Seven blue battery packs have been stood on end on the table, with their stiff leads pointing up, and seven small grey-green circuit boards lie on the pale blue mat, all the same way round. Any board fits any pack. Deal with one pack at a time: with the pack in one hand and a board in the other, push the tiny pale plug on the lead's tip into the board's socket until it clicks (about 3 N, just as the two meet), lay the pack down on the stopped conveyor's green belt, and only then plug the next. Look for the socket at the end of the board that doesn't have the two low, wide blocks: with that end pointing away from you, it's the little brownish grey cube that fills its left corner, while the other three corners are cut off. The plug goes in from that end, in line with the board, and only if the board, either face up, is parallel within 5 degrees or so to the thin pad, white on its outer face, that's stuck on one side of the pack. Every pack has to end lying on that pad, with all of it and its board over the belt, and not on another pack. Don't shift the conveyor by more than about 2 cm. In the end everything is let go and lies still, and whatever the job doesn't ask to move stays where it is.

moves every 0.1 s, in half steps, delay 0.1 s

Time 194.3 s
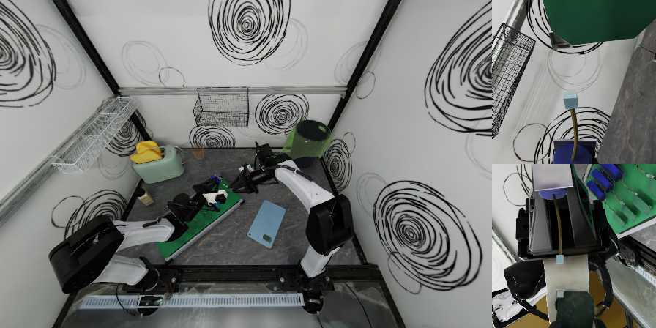C550 R484641331411537475544585471023 L467651350550500587537591479019

R499510506 L506502497
R496514511 L506500497
R494518515 L507498495500504500490
R493524519504504498490 L510488494502506497490
R496532523503506495490 L511480493506506494490
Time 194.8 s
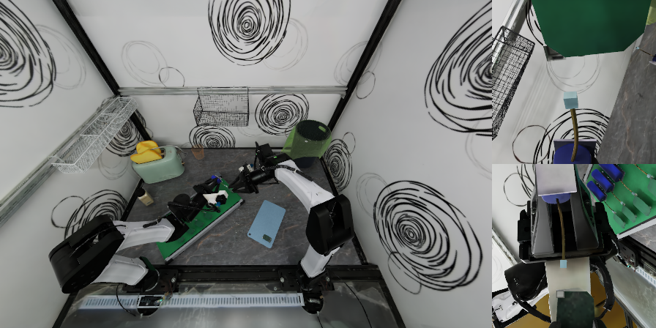C550 R484641331411537475544585472023 L468651349550500586537591479019

R493540519500504493490 L515470490508508491490
R491544516500504493490 L520458489511510488490
R495552532504506489490 L528446479515516486490
R498562547506508485490 L538434471519524483490
R493568549507508483490 L547420462523528481490
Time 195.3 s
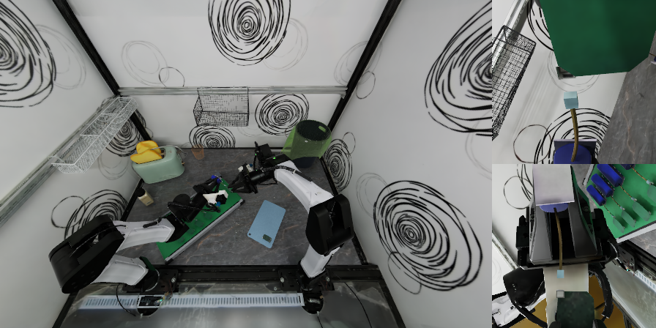C550 R483642332411538476544586472023 L467650349550500587537591479019

R489574551507506483490 L554408458526534478490
R490576557510508483490 L558404451529538478490
R491576564513508482490 L564396445532542477490
R494558550512508486490 L559414453525536480490
R496546539510506490490 L551430463522530482490
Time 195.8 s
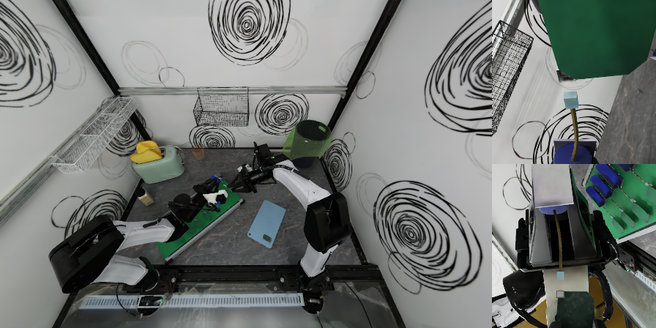C550 R482643333411538475544585472023 L467651350549501587536591479019

R498538531509506492490 L548440465518528485490
R499532525508506493490 L542450471516524488490
R500528521507504495490 L537456475513522489490
R502524517505504496490 L534462478512520491490
R501522514505504496490 L530466480509518492490
R503520511504504498490 L527472481508516493490
R502516508 L525476484507514495490
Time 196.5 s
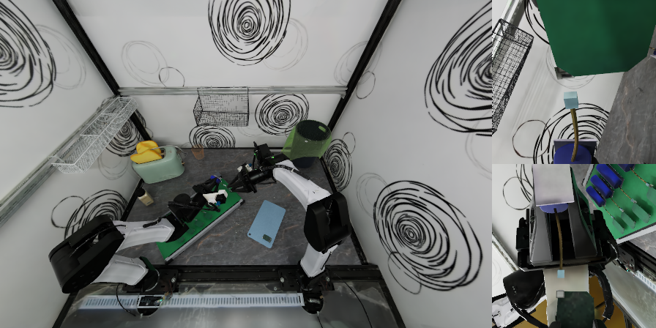C550 R482643333411538475544585472023 L466651350548501588537591479019

R503512506 L521480487506512494490
R502510504501502498490 L518484489505510496490
R502510504 L517486491504508498490
R502510504 L515488490504508498490
R502512504 L517488491504508498490
